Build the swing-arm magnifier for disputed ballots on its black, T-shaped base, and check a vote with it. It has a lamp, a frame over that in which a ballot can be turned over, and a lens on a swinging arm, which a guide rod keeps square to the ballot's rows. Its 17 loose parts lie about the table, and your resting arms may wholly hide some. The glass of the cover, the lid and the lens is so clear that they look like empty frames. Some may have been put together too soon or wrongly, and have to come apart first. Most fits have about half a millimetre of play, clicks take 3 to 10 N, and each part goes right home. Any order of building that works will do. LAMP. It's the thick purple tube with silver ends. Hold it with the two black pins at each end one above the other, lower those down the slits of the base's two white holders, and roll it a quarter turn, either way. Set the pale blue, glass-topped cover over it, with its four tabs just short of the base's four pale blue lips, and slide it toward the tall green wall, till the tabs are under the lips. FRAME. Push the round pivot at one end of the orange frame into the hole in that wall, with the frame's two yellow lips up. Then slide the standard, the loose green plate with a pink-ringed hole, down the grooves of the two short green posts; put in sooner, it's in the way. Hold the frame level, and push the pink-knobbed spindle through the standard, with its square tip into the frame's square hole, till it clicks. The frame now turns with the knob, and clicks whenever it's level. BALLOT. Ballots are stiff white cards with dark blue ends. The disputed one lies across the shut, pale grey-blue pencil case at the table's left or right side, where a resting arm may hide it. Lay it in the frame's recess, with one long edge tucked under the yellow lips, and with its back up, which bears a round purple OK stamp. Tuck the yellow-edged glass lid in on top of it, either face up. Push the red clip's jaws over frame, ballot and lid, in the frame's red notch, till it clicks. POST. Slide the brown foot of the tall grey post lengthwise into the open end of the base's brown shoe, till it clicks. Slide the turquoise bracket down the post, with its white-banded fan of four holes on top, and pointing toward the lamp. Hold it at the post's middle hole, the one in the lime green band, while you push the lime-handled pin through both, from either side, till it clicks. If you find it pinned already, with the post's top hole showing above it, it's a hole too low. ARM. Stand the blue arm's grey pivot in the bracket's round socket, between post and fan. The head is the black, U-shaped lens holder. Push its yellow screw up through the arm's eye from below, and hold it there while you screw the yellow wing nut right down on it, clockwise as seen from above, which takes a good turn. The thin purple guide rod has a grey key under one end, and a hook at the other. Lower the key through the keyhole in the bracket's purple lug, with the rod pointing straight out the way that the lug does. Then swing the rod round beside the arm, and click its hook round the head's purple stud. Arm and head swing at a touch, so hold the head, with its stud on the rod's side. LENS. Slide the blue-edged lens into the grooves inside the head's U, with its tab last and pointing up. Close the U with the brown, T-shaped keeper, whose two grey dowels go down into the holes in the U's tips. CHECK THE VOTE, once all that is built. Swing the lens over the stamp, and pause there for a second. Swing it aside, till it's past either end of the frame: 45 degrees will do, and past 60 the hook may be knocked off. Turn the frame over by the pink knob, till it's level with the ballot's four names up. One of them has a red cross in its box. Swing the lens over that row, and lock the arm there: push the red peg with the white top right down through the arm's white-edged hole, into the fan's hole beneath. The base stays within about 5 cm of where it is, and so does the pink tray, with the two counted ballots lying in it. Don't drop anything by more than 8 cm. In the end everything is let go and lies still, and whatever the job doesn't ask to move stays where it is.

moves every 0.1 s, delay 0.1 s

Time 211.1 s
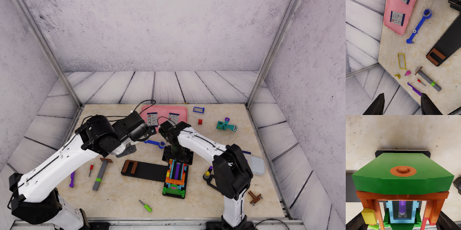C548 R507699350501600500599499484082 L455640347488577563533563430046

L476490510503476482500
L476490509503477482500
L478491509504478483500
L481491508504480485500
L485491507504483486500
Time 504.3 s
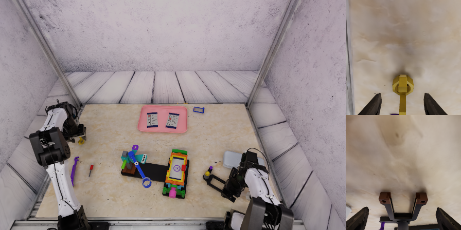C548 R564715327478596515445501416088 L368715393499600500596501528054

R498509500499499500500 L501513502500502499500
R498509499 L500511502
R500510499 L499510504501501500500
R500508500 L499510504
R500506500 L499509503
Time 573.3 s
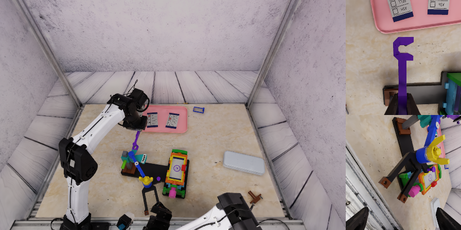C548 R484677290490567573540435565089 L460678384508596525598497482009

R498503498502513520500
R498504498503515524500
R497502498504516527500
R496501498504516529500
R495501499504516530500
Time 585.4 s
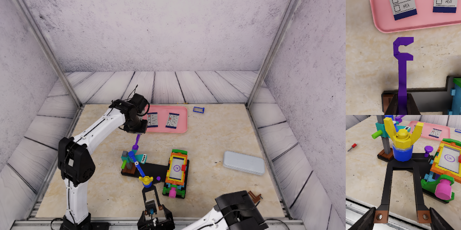C548 R483687297475549583595498530068 L459684385507596527599497484009

R502499502500498501500 L507500499500506500507
R506498505500495501500 L514500498500512500500
R511498508499493501500 L517500497501516500500
R514497511499493501500 L517499497501517500500
R514498511498493501500 L517498497501518500500
R514500511498493501500 L517498496501518500500
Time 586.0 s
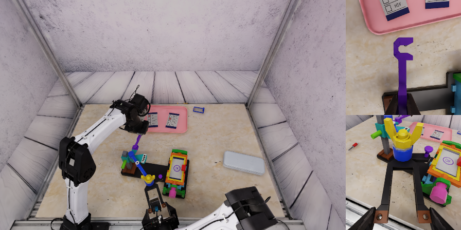C548 R486687299471549582594498535068 L461685384510596525596497473009

R513500511498492501500 L517498496501518500500
R512500511498491501500 L517497495501519500500
R511500511498491500500 L517497494501520500500
R510500511498491500500 L517498493501521501500
R509501510498490500500 L516498492501520501500
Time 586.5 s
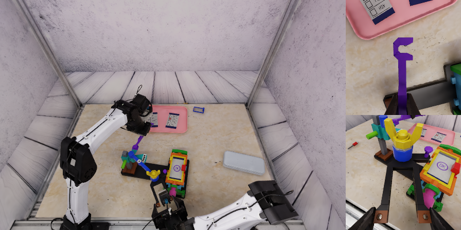C548 R493686305464549580591497542068 L465685383514596523590497457009

R509501510498489500500 L515498492501519501500
R508501509498488500500 L513498492501517500500
R507501509498487500500 L510497492501517500500
R507502509498487500500 L508497493501513500500
R506502508498486500500 L506497494501509500500
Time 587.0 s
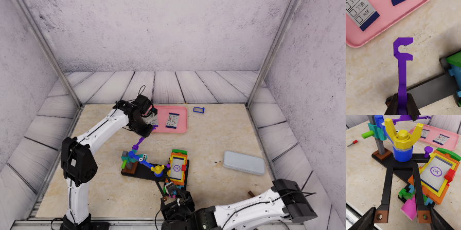C548 R499686311458550576586497550068 L468685381519596521582497442009

R505503508498485500500 L504498496501507501500
R505503507498484500500 L503498496501505501500
R504503507499484500500 L503498496501505501500
R503504506499483500500 L503498497501504501500
R503504507499484500500 L502498497501503501500
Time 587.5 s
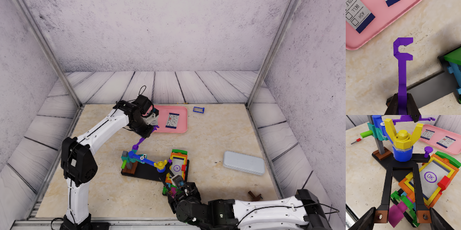C548 R504686317449550570580498559068 L469685381520596520579497439009

R504504507499484500500 L501498498
R504504507500484500500 L500498498
R503504506500485500500 L500498499
R502505504500487500500 L500498499
R501504502500490500500 L499498499
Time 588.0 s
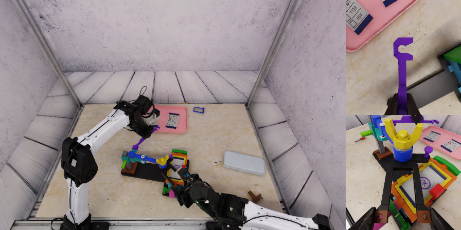C548 R507686323442551563573499568068 L469685380519596520577497436009

R501503501501491501500 L499498499
R501503502501493501500 L499498499
R502503502501493501500 L499498499
R502502503501494501500 L499498499
R502502503501495501500 L499498499
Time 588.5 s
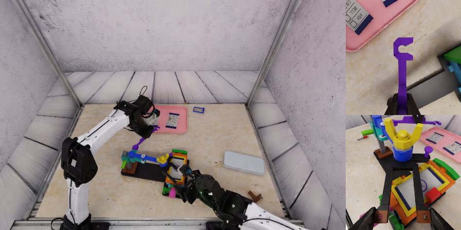C548 R509686326438551560569499572068 L469685380519596520577498436009

R501502501501496502500 L499498499
R501502499501497502500 L499498499
R500502498
R500502498
R500502499
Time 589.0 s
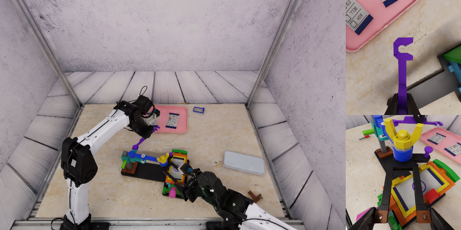C548 R509686327437551558567499574068 L469685380519596520577498436009

R500502499
R500502498
hold
hold
hold
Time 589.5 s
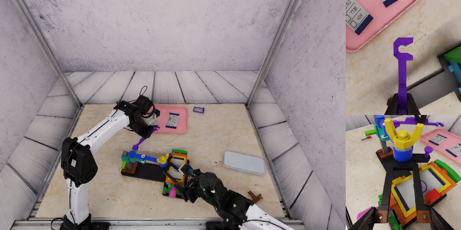C548 R509686326435550557566499575068 L469685380519596520577498436009

hold
R498499502500493500500 L503498498501505499500
R496497503500486501500 L506497496503509498500
R498495507500484502500 L508496495503512497500
R498494508501483502500 L509496494503514497500
R498494508501482501500 L509497493502515497500
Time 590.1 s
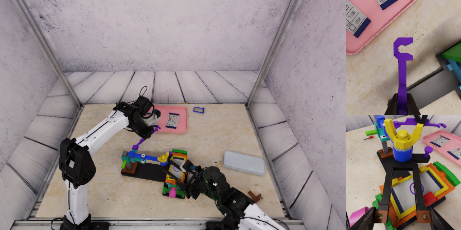C548 R511686330431549553561500579068 L470685379522595521573498432009

R499493509501482501500 L509497492502516497500
R499495508500481501500 L508499490501516498500
R500497507500480501500 L506500487499516500500
R501497508500481501500 L506501487499516500500
R502497509500481501500 L505501487499516500500
